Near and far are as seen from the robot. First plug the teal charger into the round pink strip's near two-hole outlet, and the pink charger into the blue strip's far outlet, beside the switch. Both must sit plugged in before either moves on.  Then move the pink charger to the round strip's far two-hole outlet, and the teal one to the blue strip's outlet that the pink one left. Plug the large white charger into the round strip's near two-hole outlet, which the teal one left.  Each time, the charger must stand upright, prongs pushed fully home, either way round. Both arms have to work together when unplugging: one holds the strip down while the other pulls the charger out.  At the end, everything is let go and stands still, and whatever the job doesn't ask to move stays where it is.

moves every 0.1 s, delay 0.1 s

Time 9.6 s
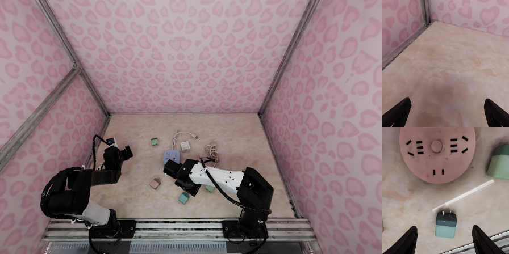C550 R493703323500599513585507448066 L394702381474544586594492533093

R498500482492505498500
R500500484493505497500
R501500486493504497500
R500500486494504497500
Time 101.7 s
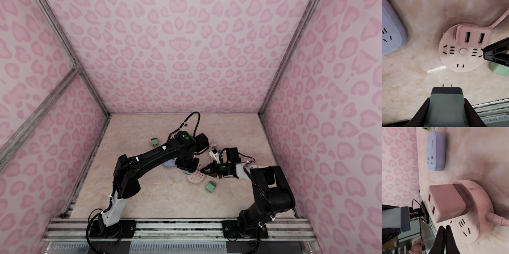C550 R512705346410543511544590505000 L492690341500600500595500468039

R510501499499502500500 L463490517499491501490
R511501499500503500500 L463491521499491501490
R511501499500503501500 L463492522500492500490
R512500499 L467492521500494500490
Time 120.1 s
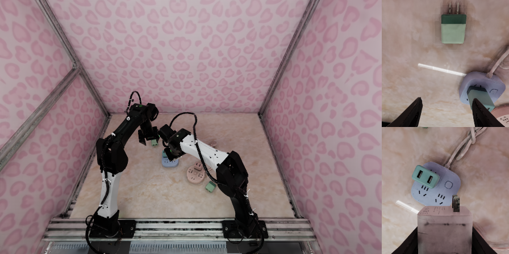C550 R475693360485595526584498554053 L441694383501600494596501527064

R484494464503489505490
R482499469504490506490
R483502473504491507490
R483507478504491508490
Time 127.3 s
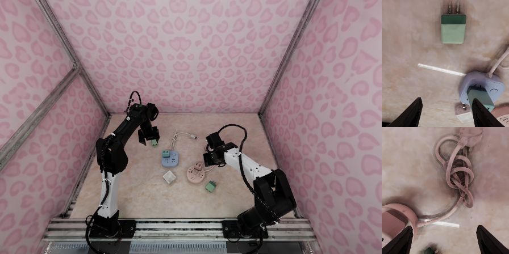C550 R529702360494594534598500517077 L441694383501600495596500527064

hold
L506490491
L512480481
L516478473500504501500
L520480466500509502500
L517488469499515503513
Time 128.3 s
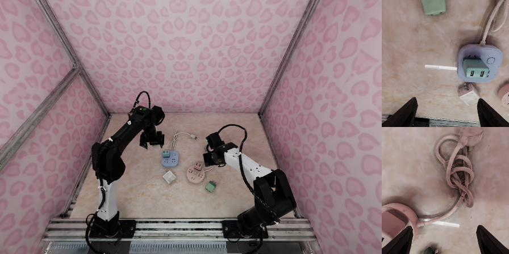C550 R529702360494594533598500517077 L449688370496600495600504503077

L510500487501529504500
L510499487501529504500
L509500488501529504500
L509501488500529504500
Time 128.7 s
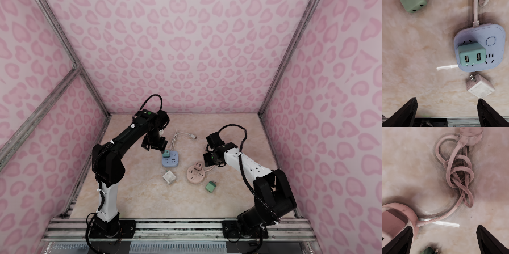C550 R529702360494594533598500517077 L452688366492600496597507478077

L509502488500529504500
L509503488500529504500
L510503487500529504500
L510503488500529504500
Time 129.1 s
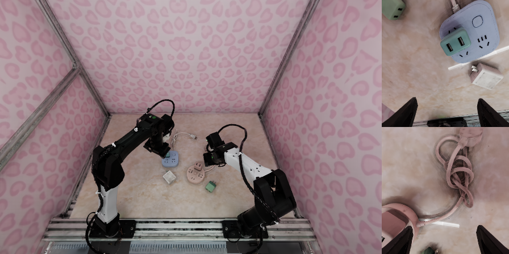C550 R528701360494594534598500517077 L454689360487599498587510452077

L510504488500529504500
L510505488499529504500
L510505488499529504500
L510505489499529504500
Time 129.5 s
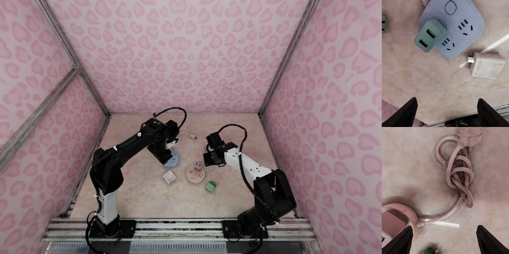C550 R528701360494594534598500517077 L457690355483598501570513430077

L510505489499529504500
L510505489499529504500
L510506490499528504500
L510507490499528505500
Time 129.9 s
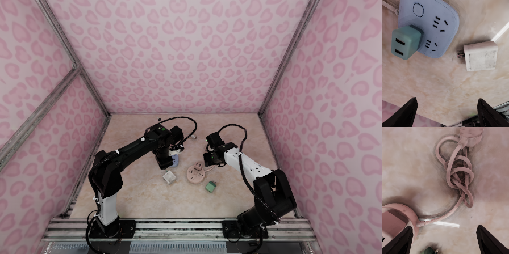C550 R528701360494594534598500517077 L460692350479598505544514411077

L510507490499528505500
L509507490499529505500
L509507490498529505500
L509507492498528505500
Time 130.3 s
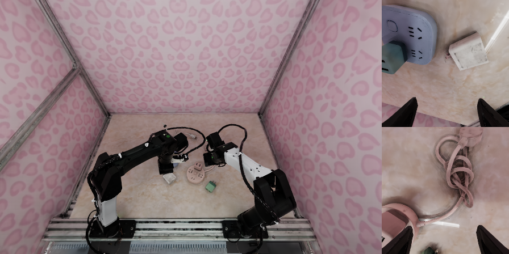C550 R528701360494594534598500517077 L462695346475596509517514402077

L509508492498528505500
L508509492498528506500
L508509492498528506500
L508509493498528506500
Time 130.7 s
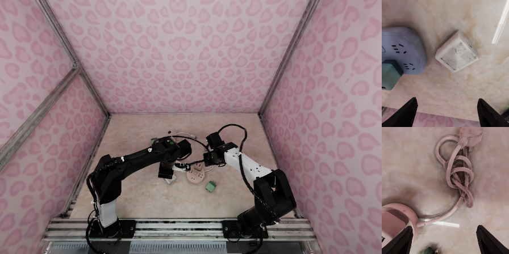C550 R528701360494594534598500517077 L464698342473595514490511401077

L508509494498528506500
L507509495498529506500
L506509496498528506500
L505506498498521505500
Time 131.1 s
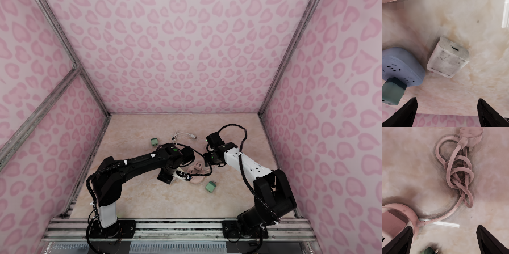C550 R528701360494594534598500517077 L466700340471594519466508406077

L505506499498519505500
L505506499498519505500
L504508497498518505500
L503509496498519506500
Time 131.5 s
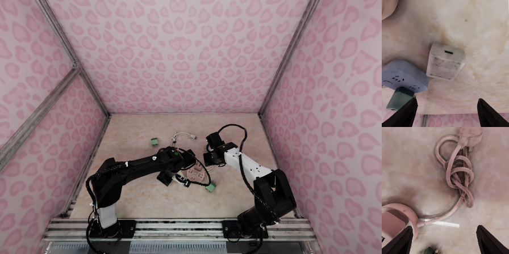C550 R528701360494594534598500517077 L466702339471593523449505414077

L503509497498520506500
L503507499498519505500
L503504500498513503500
L503501501499508502500
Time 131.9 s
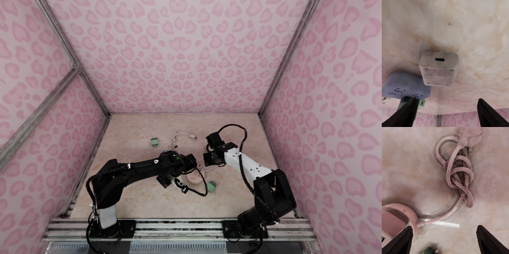C550 R528701360494594534598500517077 L466705338470592526434500425077

L503500500500505501500
L502500499500503501500
L502501499
L501501498
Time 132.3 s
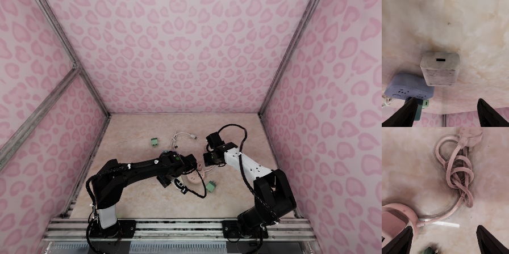C550 R528701360494594534598500517077 L467705339470591528432500427077

hold
hold
hold
hold
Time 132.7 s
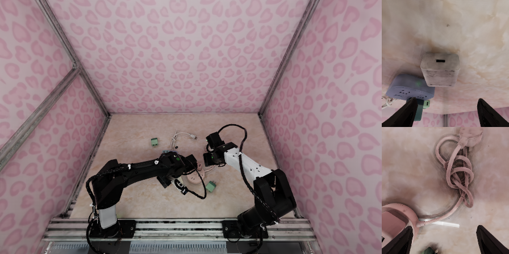C550 R528702360494594534598500517077 L467705339470591528431499428077

hold
L504505502499501500500
L509509503
L508516504499502500500
L506523505
L505521504
L501523503499502501500
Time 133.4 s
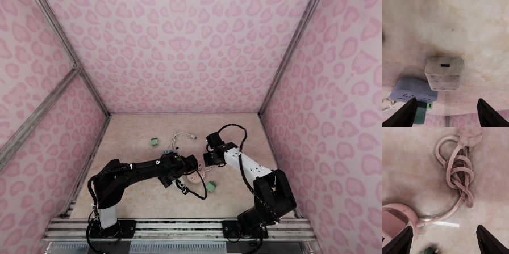C550 R528702360494594534598500517077 L469707339472592529429500429077

L500523503
L499523503
L500519504
L500517504
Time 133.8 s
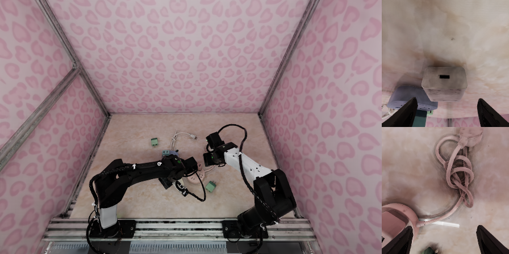C550 R528702360494594534598500517077 L469711339473592529428500431077

L499517503
L498518502
L498517502
L497517502
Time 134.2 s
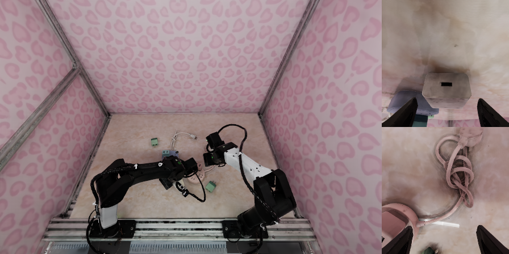C550 R528702360494594534598500517077 L469713340473592530428501431077

L497516503
L497515502
L497513502
L497511502
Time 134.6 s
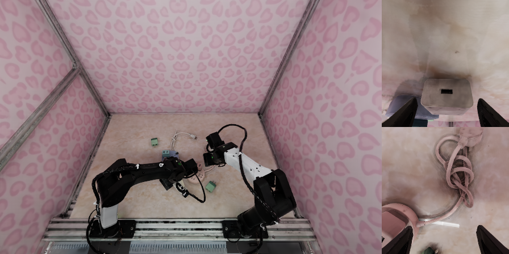C550 R528702360494594534598500517077 L470715340474592530427501431077

L496510502
L496510502498499503500
L496508502
L497505502
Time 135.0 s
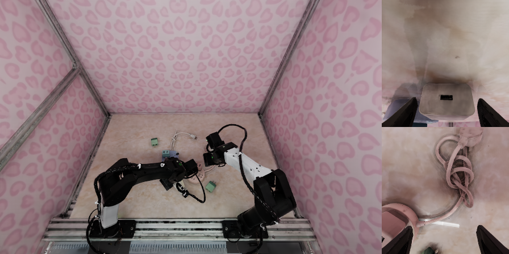C550 R528702360494594534598500517077 L469718340471592528428499431077

hold
hold
L501498500
L501498500
L501498501
hold
L501498500
L501498500
L501499500
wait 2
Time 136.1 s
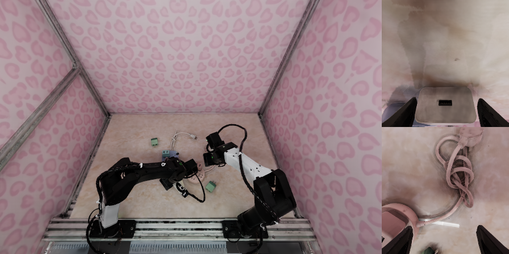C550 R528702360494594534598500517077 L469718340471591528428498431077

hold
hold
R499496499500499502500 L500499500500500500460
R499493497500497503500 L500499500500500500460
R498489496500495505500 L500499500500500500460
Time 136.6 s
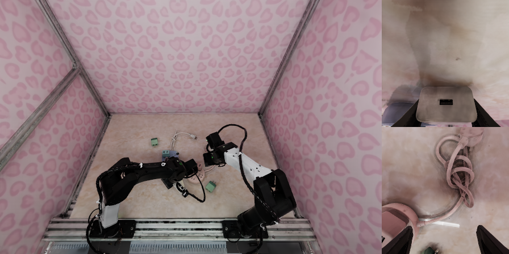C550 R528702360493594533598501518077 L469718340471591528428499431056

R498486495501494506500 L500498500500500500460
R497482491502493508500 L502494499497499495460
R495480488502492510500 L503491499494498491460
R495482485501491510460 L507484498490497485490
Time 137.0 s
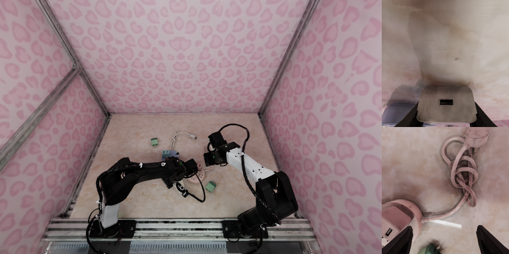C550 R527698360485593534597508523077 L468718340472592527428498430053

R496487482500490510460 L511479497488496480490
R495493477498489509460 L517474495486496477490
R495496474498489510462 L521471493486496475490
R494497474498489510472 L524471492485496474490
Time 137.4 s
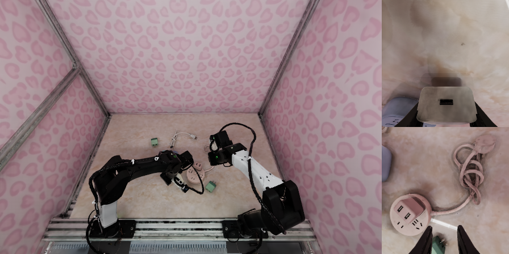C550 R526694357475591533594515529017 L470714341484598515433501426053

R494496474499490510495 L525471490484497474490
R492497474499490510500 L527471490484497474490
R492499473499489511500 L528470490484497473490
R492500473499489511500 L530469489484496473490
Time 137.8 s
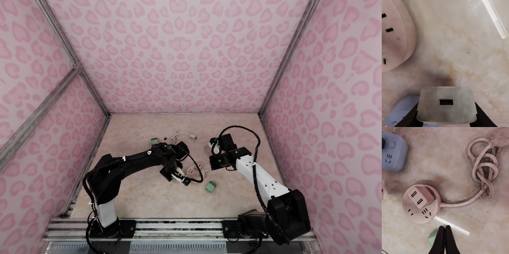C550 R524693351464588530590524537000 L475708340505600501438503422053

R491500474499489511500 L531468489484496472490
R489500475500489511500 L532468489485496472490
R488500475501489512500 L533468489485496471490
R489502475501490512500 L533468491485495471490
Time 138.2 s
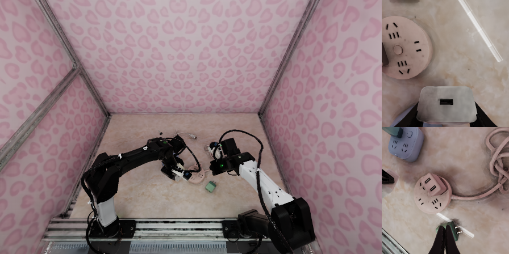C550 R522693343452584525583534545000 L481703338527595484443502418053

R488501476502490512500 L535467493485494470490
R487501478502490512500 L535468495486494469490
R486502479502489513500 L535470495486494468490
R486503480502489513500 L532475494485494469490
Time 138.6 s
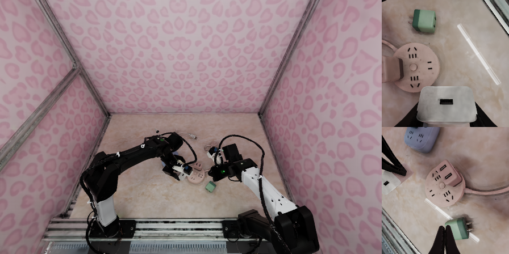C550 R520695338444580521577540550000 L487699337545586475448502415053

R486503480502489513500 L529478492484494469490
R485503481503489513500 L527480494484494469490
R484503482503489513500 L526481495485494468490
R484503483503490513500 L523481497488496472490
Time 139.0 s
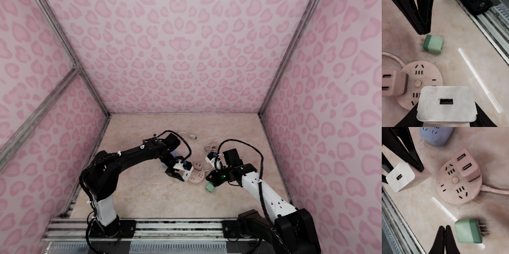C550 R517698332434574515567549556000 L493699335565568466456497410053

R483503483503490513500 L519481499492497476490
R487500487503492511500 L516479500496499481490
R486500489503491511500 L512482499497500483490
R486500491503492510500 L510484498497500485490
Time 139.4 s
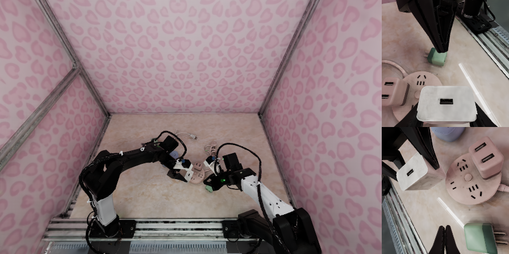C550 R514699329428569511560553559000 L496699335574558465460497409053

R487503490503492510500 L508486498496500486490
R490503490501493507500 L507486498497501488490
R491503491501493507500 L506486498497501488490
R490503491501493507500 L506488498497501488490
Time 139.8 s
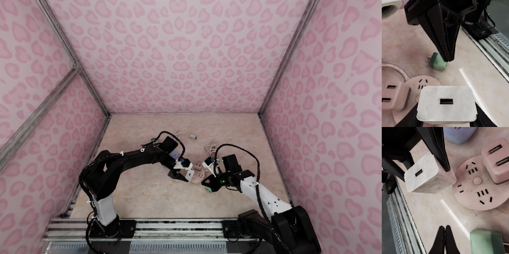C550 R511700328423564509554556563000 L497698335578552465461497408053

R489505490501493508500 L505490497497501489490
R489505488501493508500 L505491497497501489490
R491503490501494507500 L505490497497501490490
R494500492501495505500 L504490497497501491490
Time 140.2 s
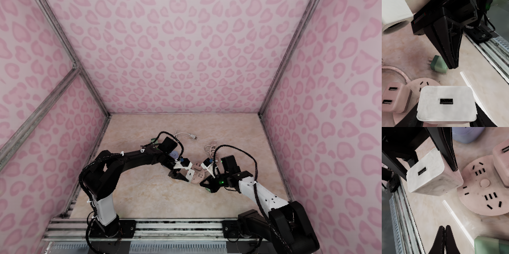C550 R510702327421561507550558565000 L498698335580549465462497408053

R496500493500496504500 L503490497498502492490
R497500493500497503500 L503490497498502492490
R497500493500497503500 L502492497499502493490
R497500493500497503500 L502494497499501495490
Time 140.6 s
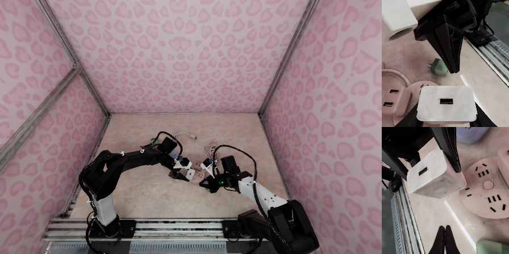C550 R509701327420559506548558566000 L499697335582544464461497408053

R498501493500497502500 L501495498500501497490
R498501495 L501496499
R499500497 L500497500
L500498500
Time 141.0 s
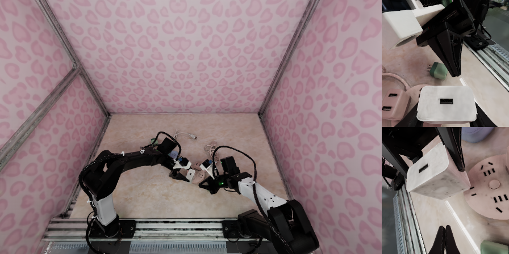C550 R508702325418558504545559567000 L499696334583542463460497408053

hold
hold
hold
hold
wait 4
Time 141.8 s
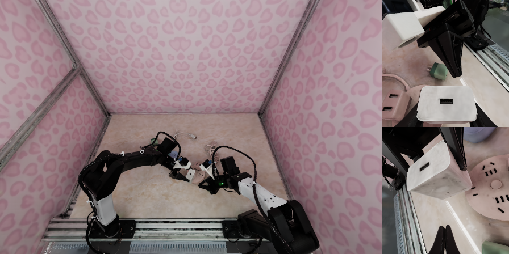C550 R508701325418557504544559567000 L499696334583541463460498408053

hold
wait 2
L503501501500501501490
L506502501500503500490
L508502502500504500490
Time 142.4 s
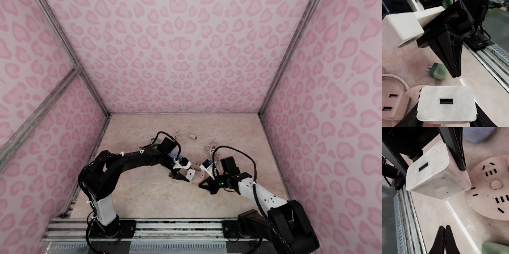C550 R508701325418557504544559567000 L499695334583542463460497408053

L510504505500504500490
L507512503499503501490
L504518500498503501490
L503519498497502501490
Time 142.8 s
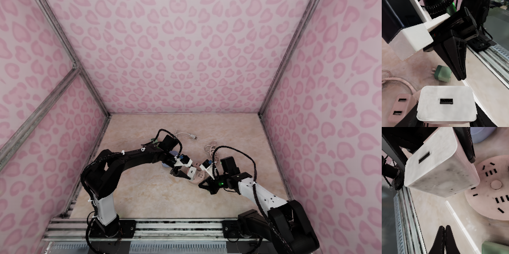C550 R508701325418557504544559567000 L500694336583542463459500409053

L503518498498502501490
L503517498
L503516498
L503516498
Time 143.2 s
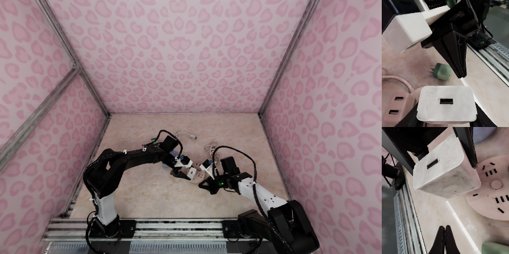C550 R508701325418557504544559567000 L500696336582542462458499409053

L502516497
L502515497
L502515497
L502515496
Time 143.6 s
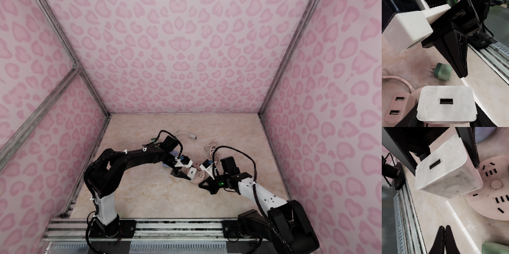C550 R508701325418557504544559567000 L501696336582542462458500409053

L502515496498502501490
L501513496
L501507497
L500501498
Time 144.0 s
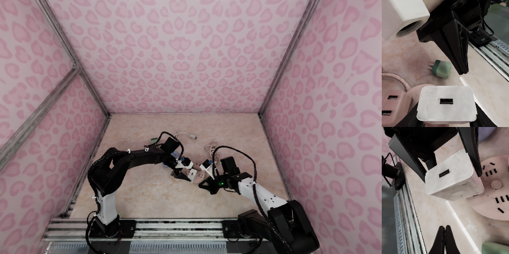C550 R508701325418557504544559567000 L501700336581543460457498410053

L500498499
L500498499
L500498499
L500498499
hold
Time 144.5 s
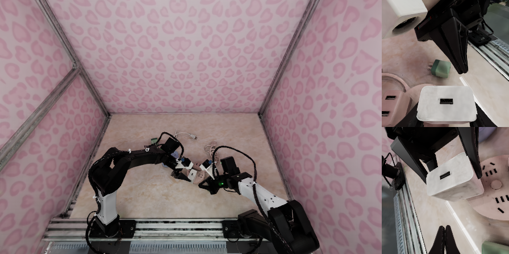C550 R508701325418557504544559567000 L501700336581542460457498410053

L501499499
L501499498
L501503498499500501490
L500506499498500501490
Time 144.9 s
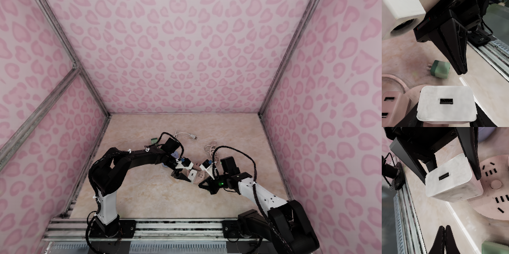C550 R508702325418557504545559567000 L501700335581542460456498410053

L500507500
L499509500497499502490
L499510501497499502490
L499510501497499502490
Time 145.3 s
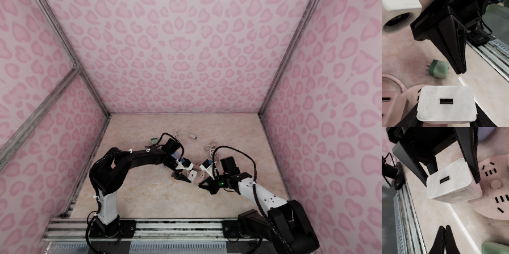C550 R508702325418558504545559567000 L501702335581542459456497410053

L499512500497499503490
L498512499496499504490
L498512499496499504490
L498512499496499504490
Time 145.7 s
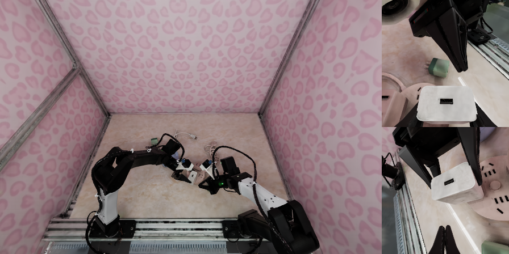C550 R508702325418558504545559567000 L501703335581542459456496410053

L498510499496499503490
L498510499497499504490
L495518498496498507490
L492527497496497509490
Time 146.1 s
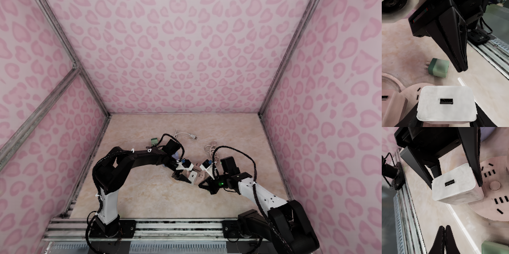C550 R508702325418558504545559567000 L501703335581541458456496410053

L489534495496496511490
L487542494496495514490
L484548493494495518490
L481554492492494522490
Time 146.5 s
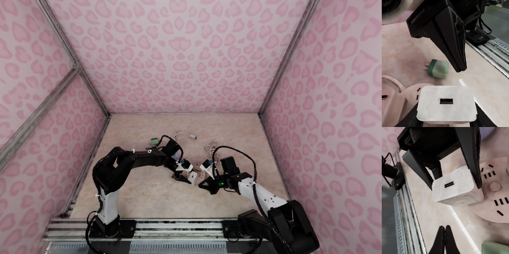C550 R508702325418558504545559567000 L501705334582540459455499411053

L479557490490494524490
L477560488489494526490
L477560488489494526490
L477560488489493526490
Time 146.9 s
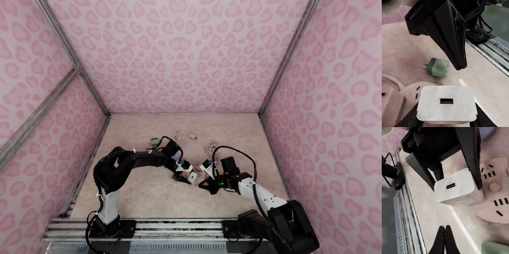C550 R508702325418558504545559567000 L501705334582539458455499411053

L477560488490493527490
L477560488490493527490
L482545494492494522490
L487530499494494516490
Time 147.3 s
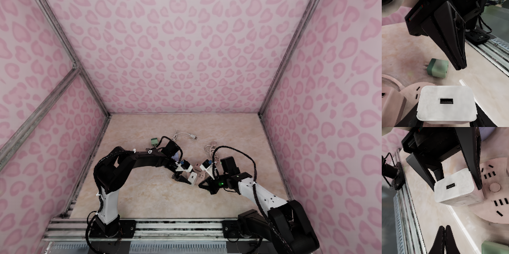C550 R508702325418558504545559567000 L501705334582538458455499411053

L491515502497495511490
L496501505500496506490
L496502505500496506490
L496503505500496507490
L496504505500496507490
L496504505500496507490
L496504505500496507490
L496504505500496507490
L496504505500496507490
L497504505500497505490
L498503503500497504490
L499504502500498503490
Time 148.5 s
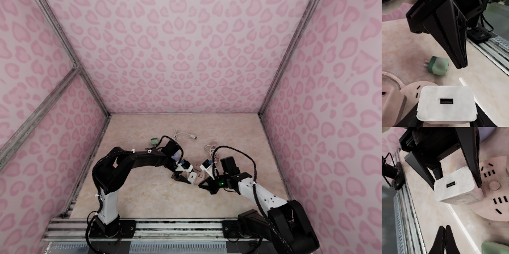C550 R508702325418558504545559567000 L501705334582541459456497410053

L499503501
L499503501
L499503501
L499503500
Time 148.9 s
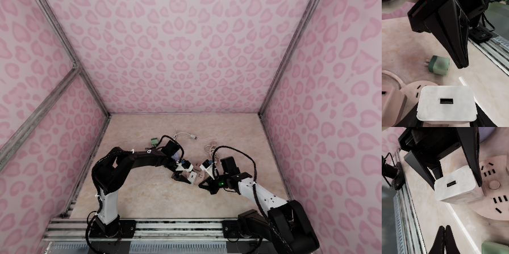C550 R508702325418558504545559567000 L501705335581542460457497410053

L500503500
L500503500
L500502500
L499502500
L499502500
L499502500
L499503500499500500524
L499503499499500500524
L500502499499500500521
L502496498499502496500
